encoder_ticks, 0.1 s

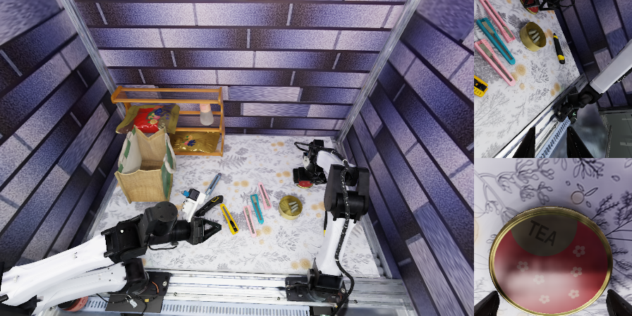R joints -5 122 87 -48 -1 -7, 426 -342 21, 14 0 -99, 1 -100 0, 93. L joints -60 44 38 -21 9 -51, 123 35 222, 30 -84 -46, -40 -55 73, 28. Camera -115 -42 849, 63 3 -77, 3 -100 0
1988,3431,3043,1498,2037,1974,93,1362,2554,2476,1810,2155,1463,28

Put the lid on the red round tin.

1989,3440,3046,1500,2039,1976,94,1362,2554,2476,1810,2155,1463,28
